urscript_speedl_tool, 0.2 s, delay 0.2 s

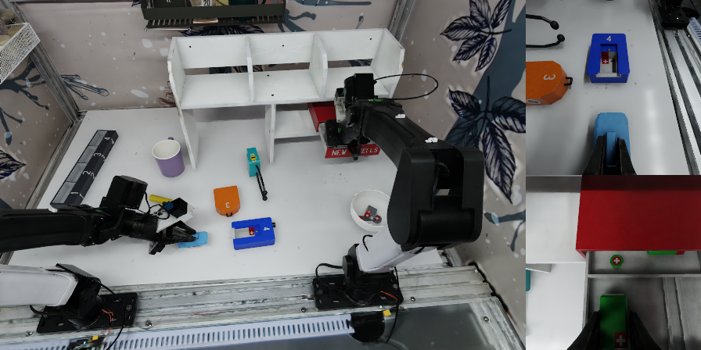R 198 552 605, -6 80 60, 99 0 10, 26. L -185 660 367, 80 59 11, 15 -2 -99, 8. Camera 712, 0 76 65, 100 1 0

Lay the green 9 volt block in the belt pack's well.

speedl(in_tool([0.039, -0.001, -0.068, 0.00, 0.07, 0.00]), a=5) # right
rq_move(255) # right
speedl(in_tool([0.000, 0.000, 0.000, 0.00, 0.00, 0.00]), a=5) # left
rq_move(255) # left
